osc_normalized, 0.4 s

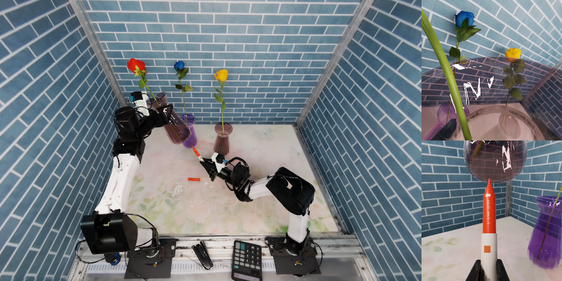R 326 85 192, 51 85 13, 86 -51 0, 14. L 439 242 418, 87 -49 -4, -40 -77 50, 70. Camera -125 65 888, 64 -2 -77, -1 -100 1

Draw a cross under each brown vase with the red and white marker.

[0.014, 0.020, -0.008, 0.000, 0.000, 0.000, 1.00, 0.000, 0.000, 0.000, 0.000, 0.000, 0.000, 0.38]
